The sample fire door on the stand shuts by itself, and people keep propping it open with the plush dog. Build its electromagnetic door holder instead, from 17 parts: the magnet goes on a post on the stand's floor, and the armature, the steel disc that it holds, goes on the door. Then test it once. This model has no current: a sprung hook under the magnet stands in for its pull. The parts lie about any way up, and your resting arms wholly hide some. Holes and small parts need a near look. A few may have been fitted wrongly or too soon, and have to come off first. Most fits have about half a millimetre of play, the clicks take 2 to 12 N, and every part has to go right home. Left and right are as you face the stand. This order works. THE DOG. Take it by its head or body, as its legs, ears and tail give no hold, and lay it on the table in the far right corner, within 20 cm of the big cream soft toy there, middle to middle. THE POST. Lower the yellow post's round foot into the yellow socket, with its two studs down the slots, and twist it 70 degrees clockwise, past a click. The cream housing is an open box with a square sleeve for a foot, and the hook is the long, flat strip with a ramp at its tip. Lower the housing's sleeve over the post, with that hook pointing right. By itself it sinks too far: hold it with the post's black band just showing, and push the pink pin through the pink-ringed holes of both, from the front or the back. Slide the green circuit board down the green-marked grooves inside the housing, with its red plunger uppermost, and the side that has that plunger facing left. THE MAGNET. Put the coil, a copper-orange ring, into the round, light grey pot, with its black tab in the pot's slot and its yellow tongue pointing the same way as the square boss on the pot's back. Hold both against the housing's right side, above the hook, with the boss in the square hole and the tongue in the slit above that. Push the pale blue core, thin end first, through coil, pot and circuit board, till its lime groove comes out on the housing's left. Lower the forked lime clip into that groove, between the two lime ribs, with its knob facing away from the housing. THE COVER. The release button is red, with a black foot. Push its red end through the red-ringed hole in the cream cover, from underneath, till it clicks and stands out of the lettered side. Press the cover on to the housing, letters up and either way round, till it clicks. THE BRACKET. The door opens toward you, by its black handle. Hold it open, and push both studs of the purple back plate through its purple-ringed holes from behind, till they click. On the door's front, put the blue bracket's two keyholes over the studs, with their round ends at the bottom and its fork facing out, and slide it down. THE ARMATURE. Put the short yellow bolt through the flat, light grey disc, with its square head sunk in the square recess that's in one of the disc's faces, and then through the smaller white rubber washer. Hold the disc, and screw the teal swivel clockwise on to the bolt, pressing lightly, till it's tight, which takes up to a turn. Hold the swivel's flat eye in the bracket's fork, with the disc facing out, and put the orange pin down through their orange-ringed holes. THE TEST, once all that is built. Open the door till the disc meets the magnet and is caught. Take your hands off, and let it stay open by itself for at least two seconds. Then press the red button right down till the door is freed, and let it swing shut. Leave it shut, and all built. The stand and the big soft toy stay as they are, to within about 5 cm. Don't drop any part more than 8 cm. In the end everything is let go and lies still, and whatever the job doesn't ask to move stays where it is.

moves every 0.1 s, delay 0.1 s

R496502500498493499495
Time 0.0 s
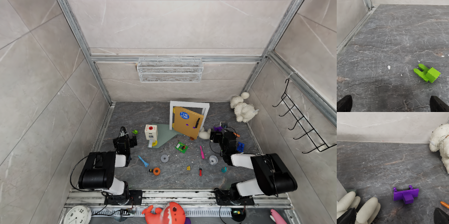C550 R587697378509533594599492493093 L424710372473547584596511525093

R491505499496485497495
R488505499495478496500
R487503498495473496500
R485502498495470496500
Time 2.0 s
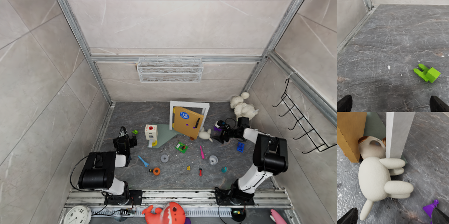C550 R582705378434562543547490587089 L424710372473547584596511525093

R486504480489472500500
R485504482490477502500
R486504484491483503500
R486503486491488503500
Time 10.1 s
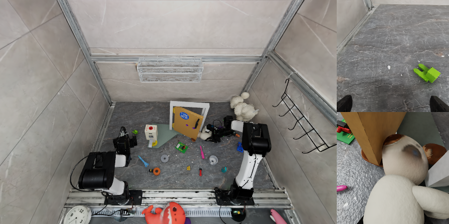C550 R568719376424564511514501599050 L424710372473547584596511525093

R514494501
R513494502502501499490
R512493501503501498490
R510493502503501498490
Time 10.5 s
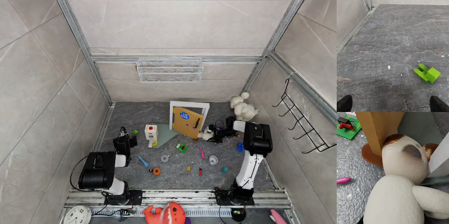C550 R571719376424564511516501599050 L424710372473547584596511525093

R511493501
R512493500
R513492500
R513492499
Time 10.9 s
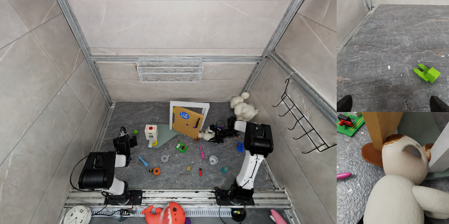C550 R573719375424564512516500599050 L424710372473547584596511525093

R512492499
R511492499
R510491498
R510491498
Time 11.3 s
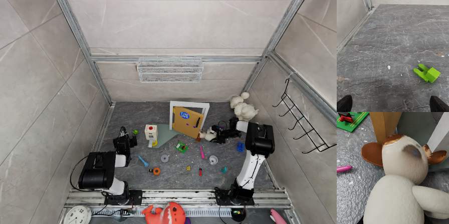C550 R576719375424564513517500599050 L424710372473547584596511525093

R508491499
R506491500
R504491500
R503491501
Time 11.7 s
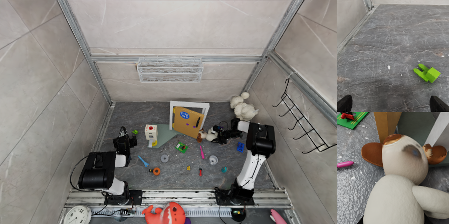C550 R578719374425564513517500599050 L424710372473547584596511525093

R502491501
R502491501
R502491501
R501492502
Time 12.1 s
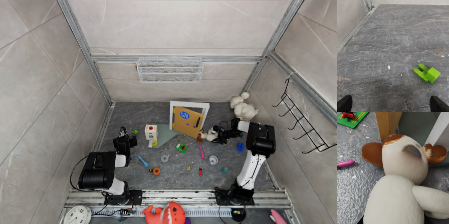C550 R578719374425565512516500599050 L424710372473547584596511525093

R500492502
R499493503
R499493502
R499494502
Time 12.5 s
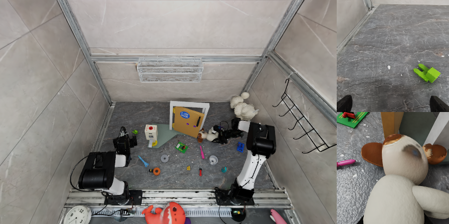C550 R579718374425566512516500599050 L424710372473547584596511525093

R499496502
R499498501
R499498501
R499499501
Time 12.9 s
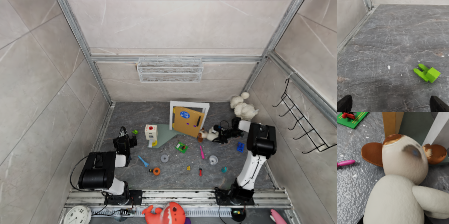C550 R579717374426566513516499599050 L424710372473547584596511525093

R498499501
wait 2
R503490496499499502490 L500496500498507501477
R507482491498498502490 L499492500495514501477
R513474489497499501490 L498482500495521502487
R519471488497500500490 L499474501495526502500
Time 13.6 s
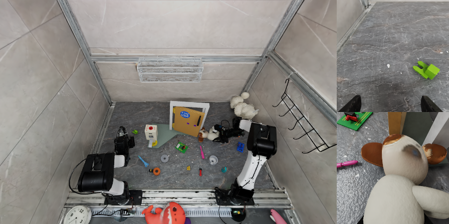C550 R580714374425565512515499599050 L423709372478550584598511519071

R522473493494506497490 L506474499494531502500
R523477496492510494490 L512480496492533502500
R519483505491515490490 L517484492491535501500
R517488513492518486490 L520486490491535501500
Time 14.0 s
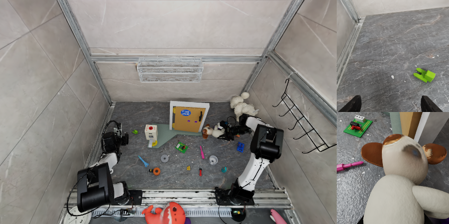C550 R586704374426566516521500598050 L420699374495551586599514497071

R517492519492521484490 L521487488491534500500
R520494524493524484490 L522488486491534499500
R520496527495525485490 L522487486492533499500
R521496530496527486490 L522487486492531499500
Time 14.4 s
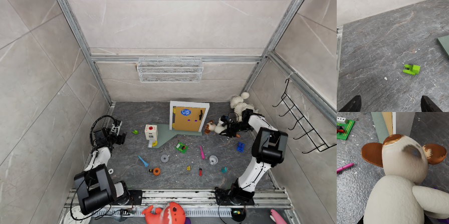C550 R590699378437574524538503592050 L422692373518556581594515469071

R522497533499528488490 L524489486492530498500
R523496537501529489490 L525489485492530498500
R523496539503529490490 L528489485492530497500
R523497540504530491490 L532488484492530497500
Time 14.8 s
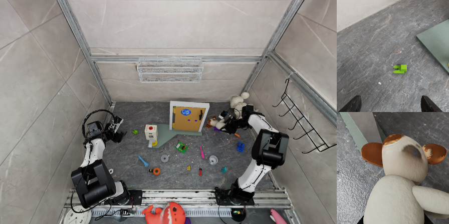C550 R593697384450580534559502581050 L425686373536561570582516444071

R522502542504530493490 L534488483492530497500
R522505543505530494490 L534488482492529496500
R522506545507530495490 L536488482492529496500
R523507547508530496490 L536489481491528495500
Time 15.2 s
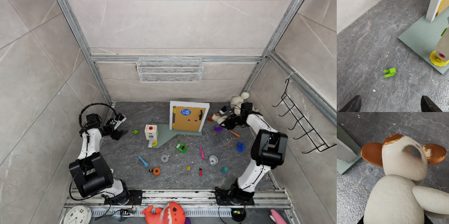C550 R597696393463581546577499564050 L431681373551565556564515425071

R524507551510530498490 L538489481491528495500
R524507554511530499490 L539489480491527495500
R524510555512530501490 L539491479490527496500
R523509556513530502490 L538492478489526498500
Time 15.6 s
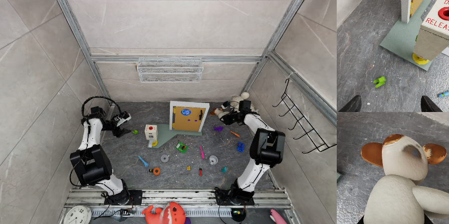C550 R601696404474577558590497544050 L440677372561569538542513410071

R523506558515529503490 L539493479488526498500
R524504559516529504490 L539494478488525498500
R523503561518528504490 L540495478487524498500
R523501562519526504490 L540496479487524499500
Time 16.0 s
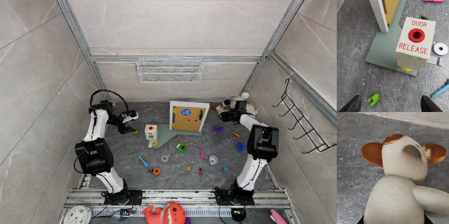C550 R604701414485573566597500522050 L451674372568571519517510402071

R519505555518522502490 L540499482489520499500
R517510548517517500490 L540503484490517499500
R515516534513513498490 L529507483490510498500
R513517524510509497490 L518507486491505498500
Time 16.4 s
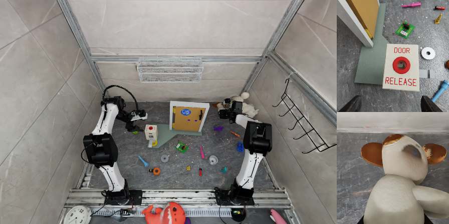C550 R606707425492568573600504507050 L465673370569572502495507400071

R512515518508507496490 L510506488491502498500
R511513514507506495490 L506507489492500498500
R511515512506506495490 L507508489492500498500
R511515510505506496490 L505508489492500498500
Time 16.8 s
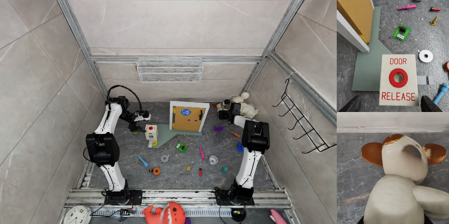C550 R607711427493566575600504506050 L468674370569572499492507401071

R511517509505506495490 L505505489492500498500
R512517508505506495490 L504503490492500498500
R513518508505506495490 L504503489492500498500
R513518509504506495490 L504503489492499498500
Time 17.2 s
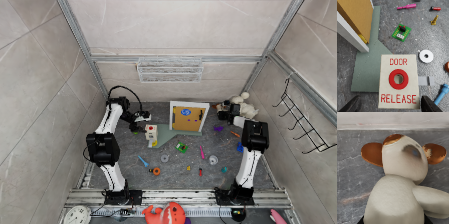C550 R607714427493566574600504506050 L468675370569572499491507401071

R514517509504506495490 L503503489492499498500
R514515509504506495490 L503503490492499498500
R513511509505506495490 L502501491494500498500
R512507510506505495490 L502500494495500498500
